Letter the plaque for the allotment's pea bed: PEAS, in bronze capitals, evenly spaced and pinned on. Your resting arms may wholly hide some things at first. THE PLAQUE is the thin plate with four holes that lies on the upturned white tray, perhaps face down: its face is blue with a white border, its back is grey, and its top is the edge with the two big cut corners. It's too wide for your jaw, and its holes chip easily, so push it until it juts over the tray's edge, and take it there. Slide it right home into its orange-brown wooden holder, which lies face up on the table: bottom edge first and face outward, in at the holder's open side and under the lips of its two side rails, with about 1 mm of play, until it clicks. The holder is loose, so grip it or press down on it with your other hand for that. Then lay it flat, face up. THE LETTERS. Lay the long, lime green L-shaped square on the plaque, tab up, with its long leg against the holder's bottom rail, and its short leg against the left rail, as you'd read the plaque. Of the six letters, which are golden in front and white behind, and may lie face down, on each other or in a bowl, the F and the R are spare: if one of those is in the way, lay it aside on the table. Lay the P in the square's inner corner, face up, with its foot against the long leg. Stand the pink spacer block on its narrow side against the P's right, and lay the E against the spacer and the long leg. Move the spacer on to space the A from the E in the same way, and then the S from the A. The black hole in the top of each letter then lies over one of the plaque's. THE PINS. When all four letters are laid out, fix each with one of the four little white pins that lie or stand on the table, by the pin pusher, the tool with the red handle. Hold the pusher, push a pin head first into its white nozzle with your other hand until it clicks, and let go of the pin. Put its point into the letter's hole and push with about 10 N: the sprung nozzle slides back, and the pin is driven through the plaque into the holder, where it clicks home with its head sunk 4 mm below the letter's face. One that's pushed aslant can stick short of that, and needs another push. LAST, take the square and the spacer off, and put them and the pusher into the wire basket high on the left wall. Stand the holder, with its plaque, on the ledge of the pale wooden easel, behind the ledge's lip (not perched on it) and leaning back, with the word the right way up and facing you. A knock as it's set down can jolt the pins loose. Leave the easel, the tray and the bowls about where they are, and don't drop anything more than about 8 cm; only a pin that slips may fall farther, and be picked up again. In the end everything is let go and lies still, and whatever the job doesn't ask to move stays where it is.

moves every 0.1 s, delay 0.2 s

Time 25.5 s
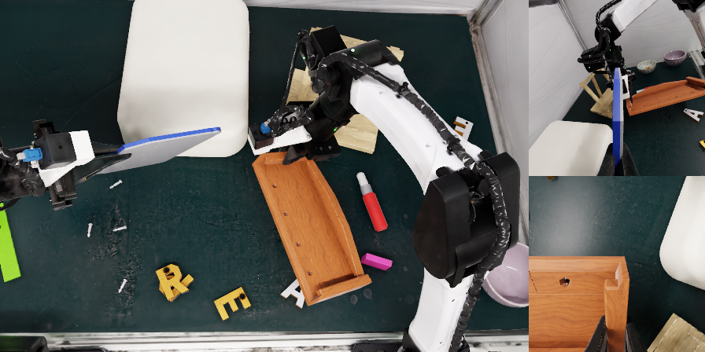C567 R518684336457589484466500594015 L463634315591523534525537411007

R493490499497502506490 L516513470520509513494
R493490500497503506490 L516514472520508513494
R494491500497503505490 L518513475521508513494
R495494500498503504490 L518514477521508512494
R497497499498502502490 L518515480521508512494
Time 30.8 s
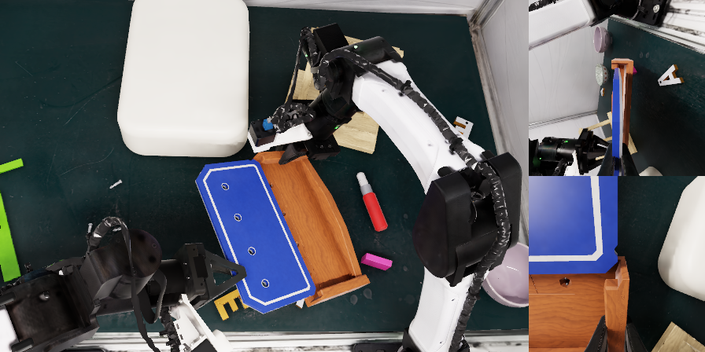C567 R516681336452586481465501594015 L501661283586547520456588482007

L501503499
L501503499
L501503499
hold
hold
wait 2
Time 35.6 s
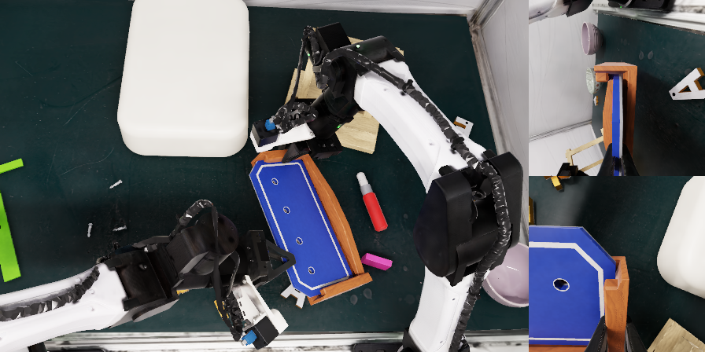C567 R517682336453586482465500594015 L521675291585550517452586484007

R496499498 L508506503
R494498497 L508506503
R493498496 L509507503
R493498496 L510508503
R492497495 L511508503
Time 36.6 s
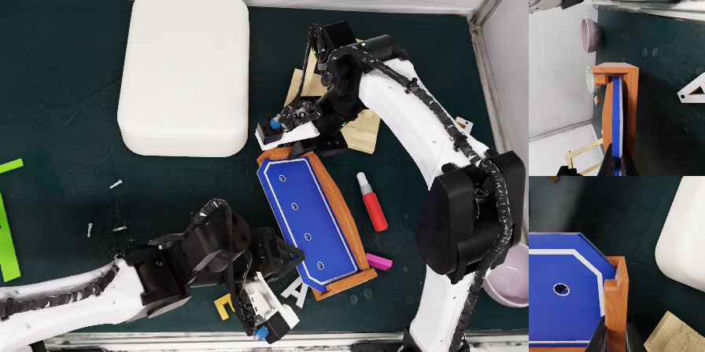C567 R519682338454587484464498593015 L524677293585549519453587485007

R488496492496501503490 L505505500
R488496492496501502490 L505505500
R488496492496501503490 L504505500
R488496492496501503490 L504505500
R488496491496501503490 L504505500
R489496491496501503490 L504505500
R488496491496501503490 L504505500
R488496491496501502490 L504505500
R488496491496501502490 L504505500
R489495492496501503490 L504505500
R489496491496501503490 L498501498499499500494
R488496491496501503490 L492497496500500500494
R488496491496501503490 L493498496500500500514
R489496492496501502490 L494499496
R493496494497501502490 L496500498
R501498499 L495503498499499500490
R503498501 L496504499499498500490
R503498501 L496503499500498500494
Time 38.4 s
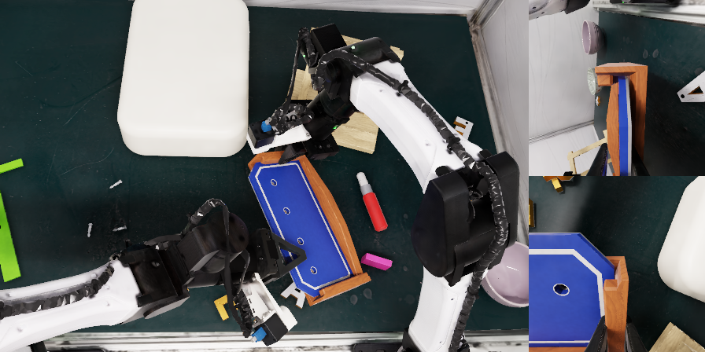C567 R516682336453586482463500593015 L524675292585549518453587486017

R502498501 L497501500
R502498501 L498501500
R502499501 L499502501
R501499501 L499502501499498500536
L499503501499499500536
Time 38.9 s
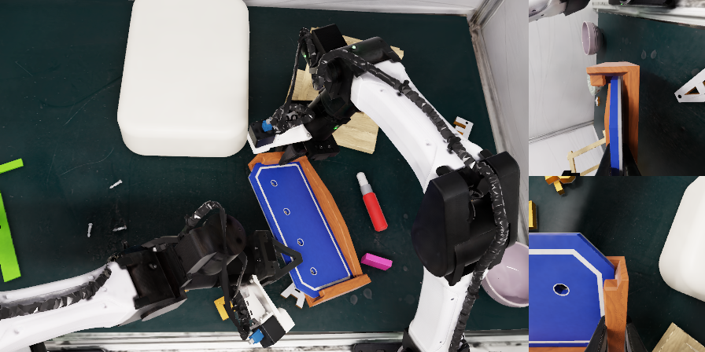C567 R516682335452586481464501593015 L523676291585549518453587486009

L497508499498499503519
L495517498496500506500
L495517498496500506500
L495517498496500506500
L495517498496500506500
L495516498497500506500
L487511497497500506500
L478506496497499506500
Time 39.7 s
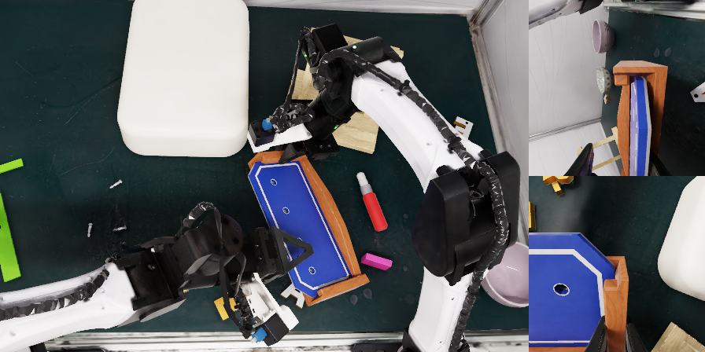C567 R516682336452586481465501594015 L524672292588544520458590488044

L472501494497500505500
R502500500 L468498492497500505500
R506502501503498497490 L467498492497501505500
R508504502504496495490 L466499492497501505500
R508504503504497495490 L473495495496496504500
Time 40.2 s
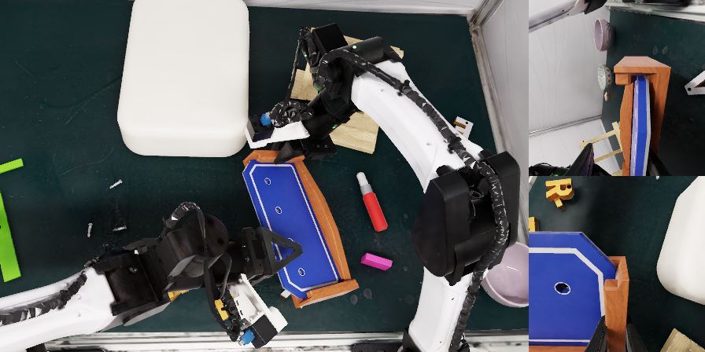C567 R514680335448583480468503595015 L518670291586546521456589486044

R505503503504498496490 L481485499496491502500
R503502504503499497490 L476486506495485502527
R501501503 L469490513495481503527
R500498501500506498490 L464489516495480503515
R499496500499513497490 L460492517495480503500
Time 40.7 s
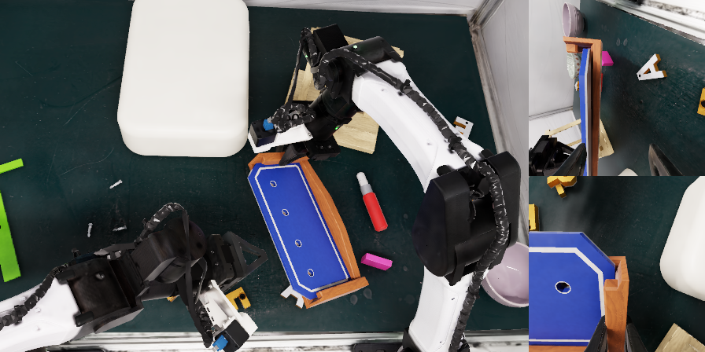C567 R516681335452585480465502594015 L505676289575561523446578470064

R498495499498514497490 L468494515497484502500
R498495499498517497490 L468496513497485502500
R497496501498519497490 L467496513497486502500
R497499500498517497490 L470493513498487501500
R496499500498518497490 L469492513498487501500
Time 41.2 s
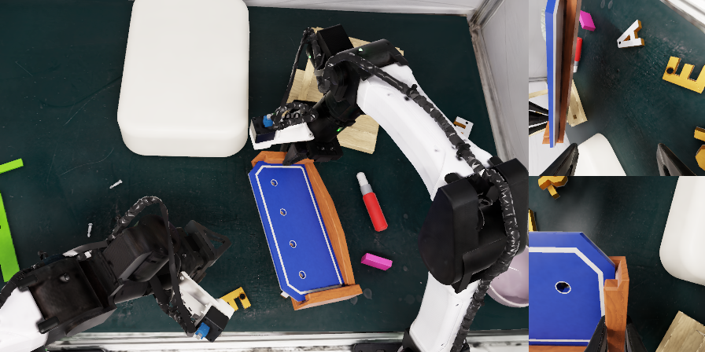C567 R518680335454587484477505597015 L490678293562572533447569450071

R495499501498518497490 L467494513498487501500
R494499501499517498490 L469494513499488501500
R494499501499518498490 L467494513499488501500
R494500501499519498490 L466496513498488502500
R494500501499517498490 L468496513499489502500
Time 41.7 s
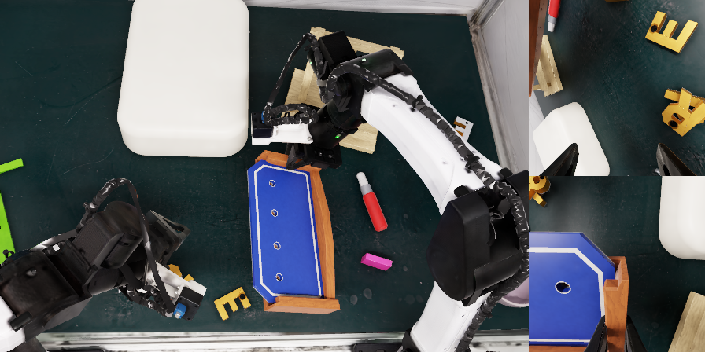C567 R519681333458590490498510599015 L475681297548579537453559434071

R494500502500518499490 L468496512499490502500
R493500502500518499490 L468495512499491502500
R493500502501517499490 L470494513500492502500
R492499503501517499490 L471493513500492502500
R492500504501518500490 L471493514500493502500
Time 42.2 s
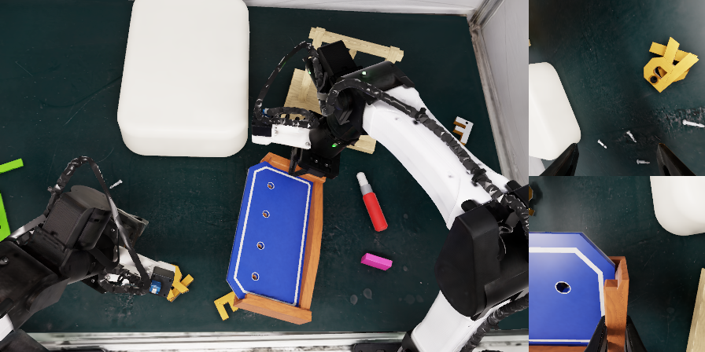C567 R521682331463593494520514597015 L457686300532587537465547419071

R492500504501517500490 L473492516501493502500
R492500505502518500490 L472490518502493502500
R491500505502518500490 L471490520502493502500
R490499505502517501490 L471489521503494502500
R490499506503517501490 L470490521503494503500
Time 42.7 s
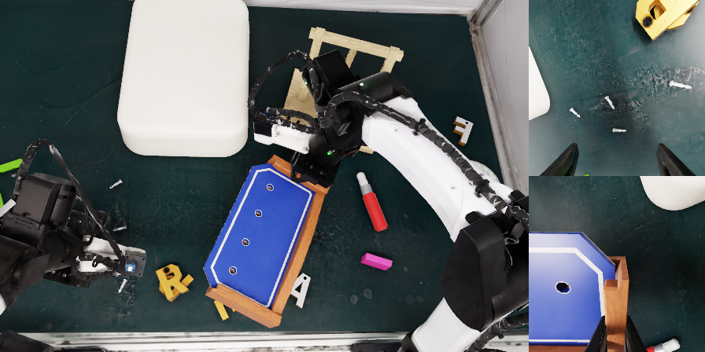C567 R522683329469595498541515590015 L442690302518593532477535409071

R490500506503518501490 L468491522503493505500
R490500507503516501490 L470491522503494505500
R489500507503517501490 L466491524503493506500
R489500507504517501490 L462492525503492507500
R489500507504516501490 L464491524503492507500
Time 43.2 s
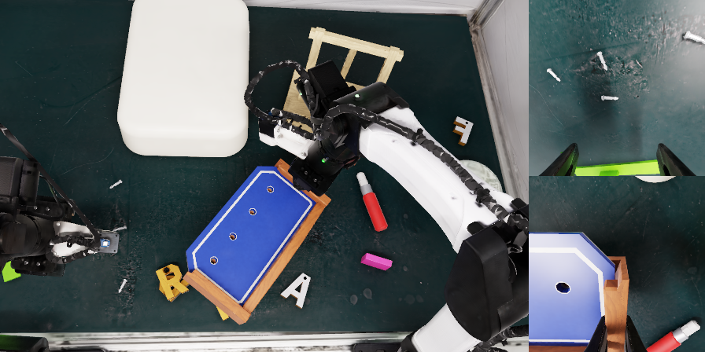C567 R524685327475597500558515580015 L429693304508596525490526404071

R489500507504516501490 L463492524503492508500
R489500508504518501490 L460493525502491509500
R489500508505516502490 L463492524503492509500
R489501508504517502490 L461493525502490510500
R488501508505518501490 L458493526502489511500
